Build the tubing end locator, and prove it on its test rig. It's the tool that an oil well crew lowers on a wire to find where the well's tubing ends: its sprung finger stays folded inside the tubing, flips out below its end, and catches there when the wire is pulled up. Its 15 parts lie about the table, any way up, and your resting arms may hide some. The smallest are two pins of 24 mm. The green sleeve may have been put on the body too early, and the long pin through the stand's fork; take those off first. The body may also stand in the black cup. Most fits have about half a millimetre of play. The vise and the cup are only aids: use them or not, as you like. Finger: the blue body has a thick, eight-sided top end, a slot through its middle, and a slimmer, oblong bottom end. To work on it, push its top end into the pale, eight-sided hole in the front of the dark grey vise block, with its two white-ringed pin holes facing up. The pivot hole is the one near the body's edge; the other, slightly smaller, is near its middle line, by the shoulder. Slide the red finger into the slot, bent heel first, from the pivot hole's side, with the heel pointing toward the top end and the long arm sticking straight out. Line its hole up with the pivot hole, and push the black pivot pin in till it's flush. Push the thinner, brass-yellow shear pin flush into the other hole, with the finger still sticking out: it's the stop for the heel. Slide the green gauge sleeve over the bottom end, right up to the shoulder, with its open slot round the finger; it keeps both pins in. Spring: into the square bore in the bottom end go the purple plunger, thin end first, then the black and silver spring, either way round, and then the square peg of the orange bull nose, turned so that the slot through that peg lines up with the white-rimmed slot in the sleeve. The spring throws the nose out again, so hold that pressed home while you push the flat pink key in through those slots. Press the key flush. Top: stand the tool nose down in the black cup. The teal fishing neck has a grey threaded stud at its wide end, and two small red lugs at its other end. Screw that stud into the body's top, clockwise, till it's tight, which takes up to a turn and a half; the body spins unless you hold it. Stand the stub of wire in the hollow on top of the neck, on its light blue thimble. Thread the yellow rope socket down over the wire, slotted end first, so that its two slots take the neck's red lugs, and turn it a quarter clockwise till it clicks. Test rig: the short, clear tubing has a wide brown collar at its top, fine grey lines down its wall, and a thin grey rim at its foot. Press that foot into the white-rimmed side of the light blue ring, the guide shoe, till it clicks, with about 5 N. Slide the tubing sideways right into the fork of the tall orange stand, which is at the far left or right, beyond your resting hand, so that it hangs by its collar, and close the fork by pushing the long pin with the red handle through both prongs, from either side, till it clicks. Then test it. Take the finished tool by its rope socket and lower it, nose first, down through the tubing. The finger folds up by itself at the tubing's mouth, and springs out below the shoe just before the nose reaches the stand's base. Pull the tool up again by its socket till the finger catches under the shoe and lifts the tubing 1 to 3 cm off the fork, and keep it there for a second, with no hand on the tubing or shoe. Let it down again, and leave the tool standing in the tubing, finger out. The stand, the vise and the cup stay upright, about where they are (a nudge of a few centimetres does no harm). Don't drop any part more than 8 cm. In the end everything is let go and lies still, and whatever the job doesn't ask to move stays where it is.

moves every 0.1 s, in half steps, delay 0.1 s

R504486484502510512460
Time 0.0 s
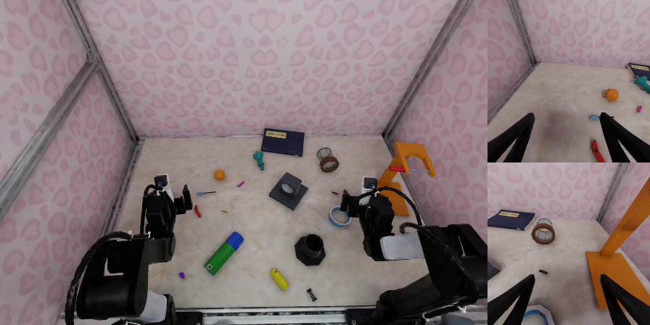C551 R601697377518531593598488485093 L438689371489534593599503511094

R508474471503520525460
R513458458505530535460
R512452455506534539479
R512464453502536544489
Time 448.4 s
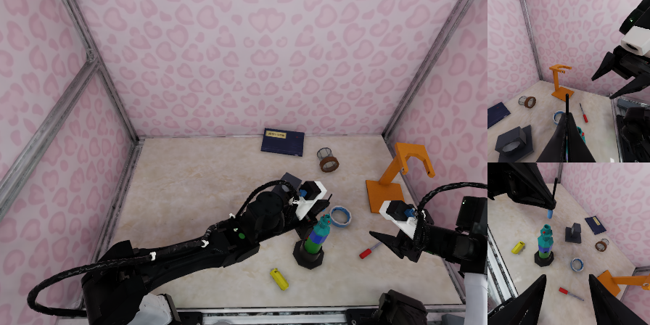C551 R580649323447555565558468575060 L548645332590514542542507409003

L506442490510496476498
L506442491510496476498
L506438491510496476498
L505442493507498477498
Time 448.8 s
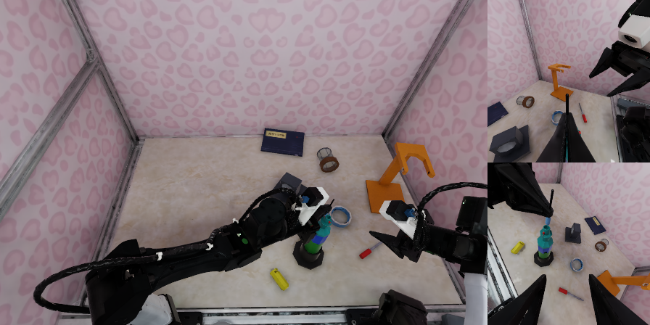C551 R580649323447555565558467575060 L550647330589513543542507410003

L506446491506498479498
L506450491506498481498
L506454491506498481498
L504460495504498484498
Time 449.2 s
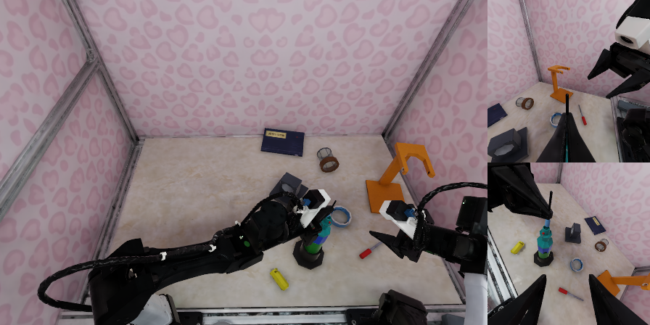C551 R580649323447555565558467575060 L551647329590511543543507410003

L502466496503498486498
L502472496503498488498
L502476496502500490498
L502476496502500490498
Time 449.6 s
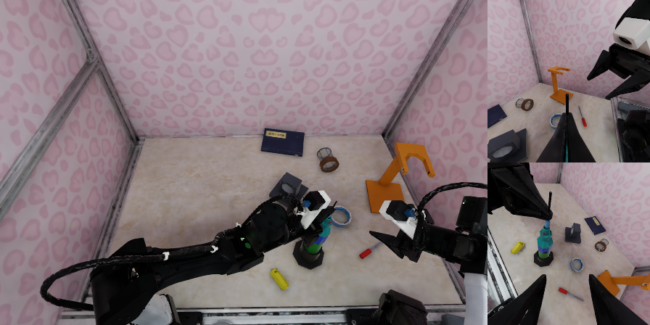C551 R580649323447555565558467575060 L551647329590509544543507410003

L502476496501500492498
L502464496502500490498
L499458497503500488498
L499458497503500488498
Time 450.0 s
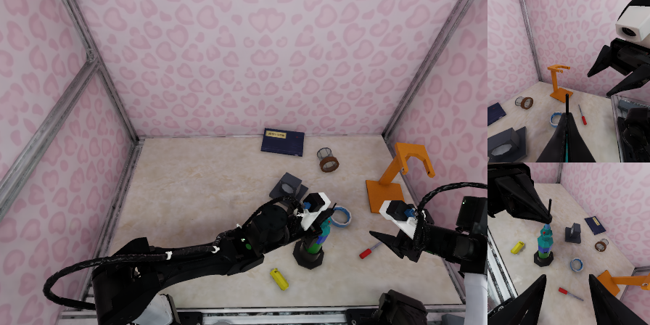C551 R580649323447555565558467575060 L552649329589510544543507410003

L499458497503500488498
L499458497503500488498
L499458497503500488498
L501460498505500489498
L501460498505500489498
L498460499505500489498
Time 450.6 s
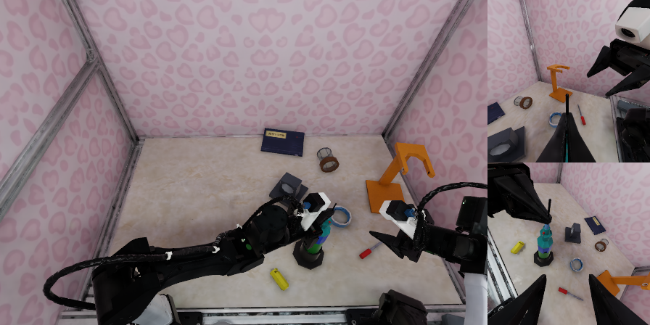C551 R580649323447555565558467575060 L552649329590510543543506410003

L498462499504498491498
L498468499504500491498
L500480500502500494498
hold
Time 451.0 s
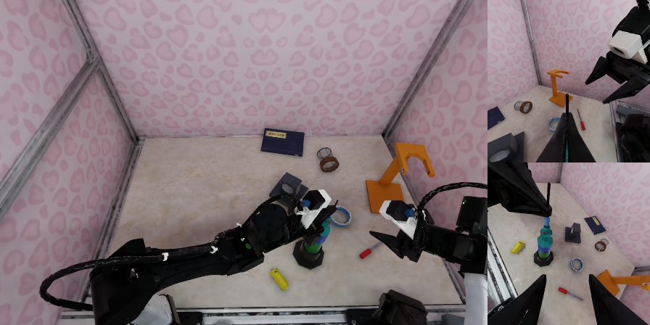C551 R580649323447555565558467575060 L552644329590505544543506410003

L499508502
L499508502
L499508502
L499508502
L499508502
L499508502
L500508500
L500508500
L500508500
L499510502
L497514503498498504498
L497516503
L497520503
L497522503
L497526501498498506498
L497526503498498506498
L497526503498500506498
L497526503498498506498
L497526501498500506498
L497526501498500506498
L497526501498500506498
L497522501
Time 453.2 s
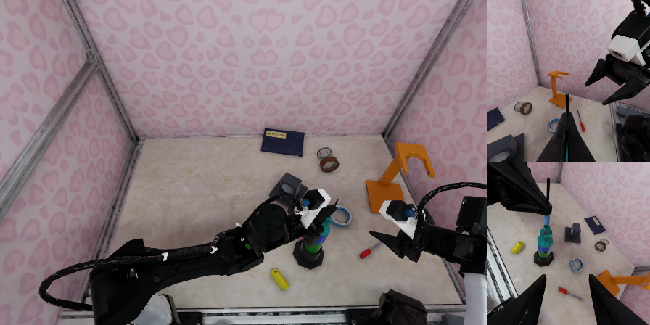C551 R580649323447555565558467575060 L552644329590505544543506410003

L499514502
L499508502
L501506503
L502506501
